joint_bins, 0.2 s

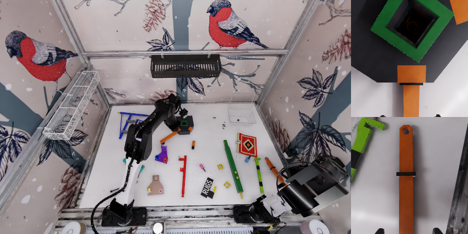R joints -65 80 49 -53 -25 -76, 166 -491 84, 42 9 -90, 20 -98 0, 38. L joints -25 137 123 -64 6 27, 463 67 76, 16 -18 -97, -79 -61 -2, 35. Camera -126 65 876, 65 -1 -76, -2 -100 -1

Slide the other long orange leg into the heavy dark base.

133 131 122 141 129 134 110 128 128 128 128 128 128 102
